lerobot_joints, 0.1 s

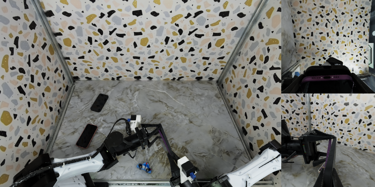R joints 116 55 37 -4 90 18, 67 -64 294, 91 42 2, 42 -90 9, 12. L joints -55 67 24 50 13 -92, 178 -21 273, 37 -92 12, -5 11 99, 74. Camera -138 62 889, 65 -1 -76, 0 -100 1
{"right_j1.pos": 116.1, "right_j2.pos": 55.2, "right_j3.pos": 37.0, "right_j4.pos": -4.1, "right_j5.pos": 90.2, "right_j6.pos": 18.1, "right_grip.pos": 13, "left_j1.pos": -54.6, "left_j2.pos": 67.2, "left_j3.pos": 23.6, "left_j4.pos": 50.3, "left_j5.pos": 13.4, "left_j6.pos": -91.6, "left_grip.pos": 80}

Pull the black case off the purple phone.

{"right_j1.pos": 116.8, "right_j2.pos": 55.6, "right_j3.pos": 36.8, "right_j4.pos": -4.3, "right_j5.pos": 88.0, "right_j6.pos": 18.7, "right_grip.pos": 8, "left_j1.pos": -55.1, "left_j2.pos": 65.3, "left_j3.pos": 22.4, "left_j4.pos": 48.8, "left_j5.pos": 11.0, "left_j6.pos": -90.3, "left_grip.pos": 68}
